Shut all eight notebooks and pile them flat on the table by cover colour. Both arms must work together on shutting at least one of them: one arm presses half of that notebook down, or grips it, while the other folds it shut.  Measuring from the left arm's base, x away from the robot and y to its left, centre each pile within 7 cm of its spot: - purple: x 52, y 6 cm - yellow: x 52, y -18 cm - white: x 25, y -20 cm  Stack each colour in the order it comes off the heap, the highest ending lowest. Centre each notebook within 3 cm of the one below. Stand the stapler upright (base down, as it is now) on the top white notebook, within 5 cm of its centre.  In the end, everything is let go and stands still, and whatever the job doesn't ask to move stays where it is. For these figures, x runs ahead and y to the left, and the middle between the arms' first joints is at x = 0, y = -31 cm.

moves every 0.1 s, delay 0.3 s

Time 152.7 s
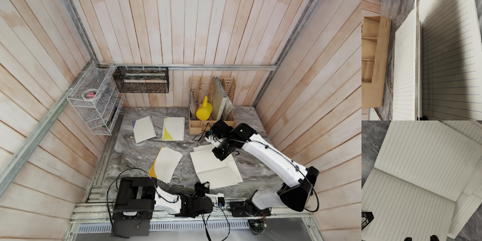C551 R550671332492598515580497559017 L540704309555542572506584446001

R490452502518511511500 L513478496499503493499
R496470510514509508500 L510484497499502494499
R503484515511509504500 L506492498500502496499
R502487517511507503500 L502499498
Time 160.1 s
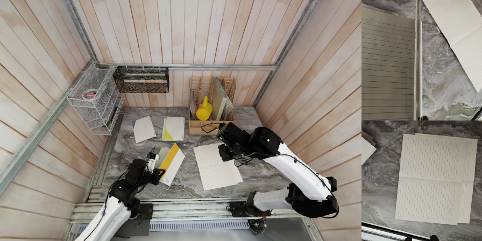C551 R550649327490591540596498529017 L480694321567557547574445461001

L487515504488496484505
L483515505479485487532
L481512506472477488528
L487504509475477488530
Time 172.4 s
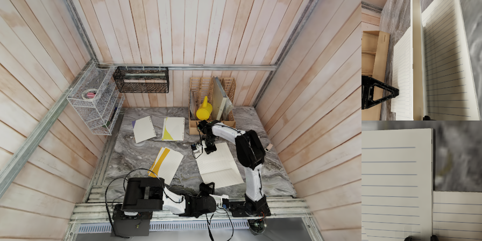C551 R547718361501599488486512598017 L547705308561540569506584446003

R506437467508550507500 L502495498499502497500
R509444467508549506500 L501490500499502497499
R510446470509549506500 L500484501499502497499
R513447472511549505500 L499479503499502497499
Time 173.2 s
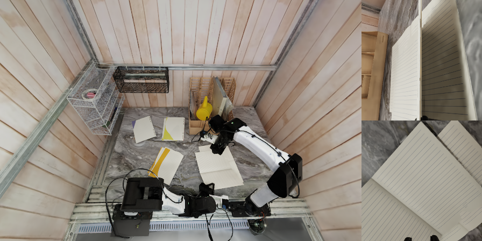C551 R549680343488599508563501578017 L546705308561541568504584446001

R522447482518548502500 L505480499499502493499
R505443486519532508500 L505480499499502493499
R491441487520516512500 L505480499499502493499
R491456495516508511500 L505481499499502493499
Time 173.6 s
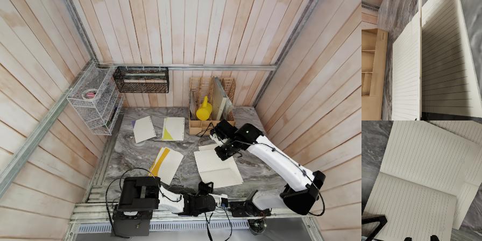C551 R552666331494598521589496546017 L545704309559542568503584446001

R498473503512506507500 L504487499499501494499
R506486509509507504500 L503493499499501496499
R505489511508506503500 L502498500
R504488511508505504500
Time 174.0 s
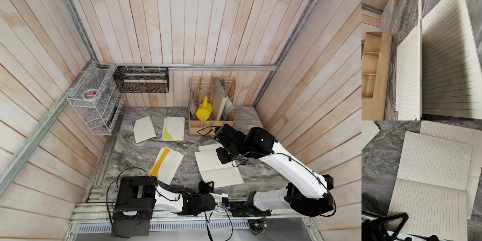C551 R548653324490594533594498535017 L546700309562541567505583445001

R503488511508504504500
R502489510508504504500
R500490508507503504500
R498493506505502503500
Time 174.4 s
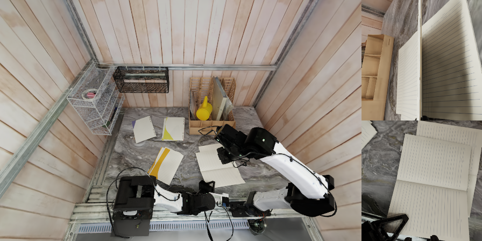C551 R549652325491594534595497532017 L546699309563540567506583444001

R497497504
R497499502
R498500501
hold
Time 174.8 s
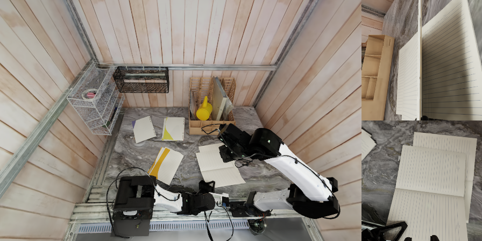C551 R550650327490591540596498529017 L547699309564539567507583444001

hold
hold
L486486504504493506499
L471471509507487511499
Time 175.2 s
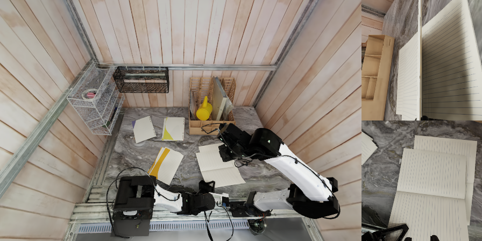C551 R550649327489591541596498529017 L547699309564539567507583444001

L458459512508479511499
L452453514509473509499
L454464510506473505499
L454477507504474503499
L457486505503476502499
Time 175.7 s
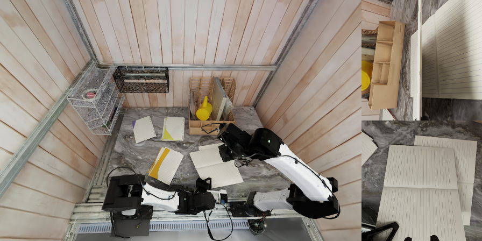C551 R550649327489591541596498529017 L540690311554539575509585449001

L461486503503478500499
L465482503502481498499
L466481503502482497499
L467482503503483498499
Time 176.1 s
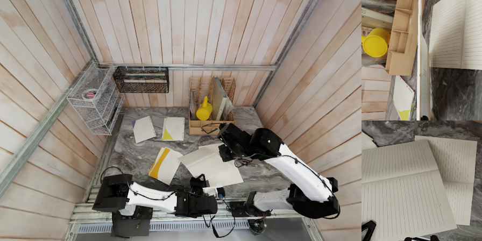C551 R550649327489590541596498529017 L529683313536539585520586453001

L468482502504484499499
L469483502505485501499
L470485502505486503499
L471487502504486504499
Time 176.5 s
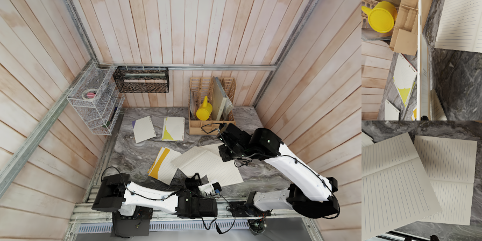C551 R550649327489591541596498529017 L522679313524540589532583454001

L471488502504486505499
L470486502505485505499
L469484502505485505499
L467486502505483504499
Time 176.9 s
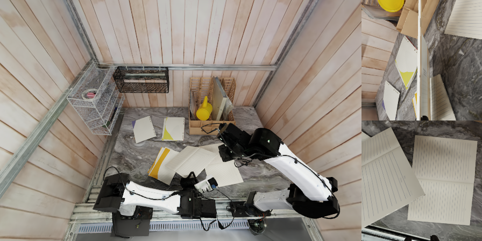C551 R550649327489591541596498529017 L516676314513541590542580457001

L465487502504482502499
L470498501501480499499
L476508499499479495499
L500527496495487491499
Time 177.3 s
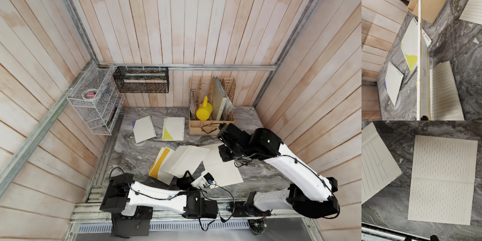C551 R550649327489591541596499529017 L509673314500542591552578464001

L519543495493494487499
L525548495492500486499
L523550495493503488499
L514542496492505492499
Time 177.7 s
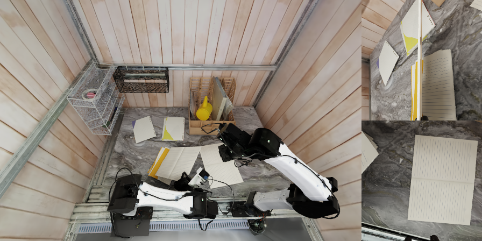C551 R550649327489591541596499529017 L507678313491546588567569471001

L507535496490507494499
L495511501488508489499
L485487505485509483499
L481475506484508477499
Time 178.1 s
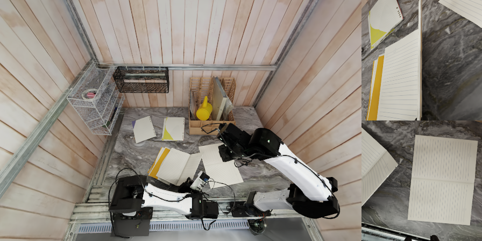C551 R550649327489591541596499529017 L513693311500555583576554464001

L481478505484509476499
L481491501483510478499
L481499499482512480499
L481501498483511480499
